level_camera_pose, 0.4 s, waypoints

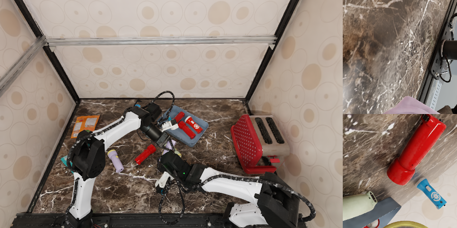R -36 764 359, -45 64 62, -79 -61 5, 44. L -2 738 407, 69 62 -37, 38 -75 -54, 36. Camera 885, 0 77 64, 100 0 0
R491691340455564562421439505044 L500684352569562463538425446036

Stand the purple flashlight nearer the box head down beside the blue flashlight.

R491691339455565562421439505066 L500684352570562463537425445023
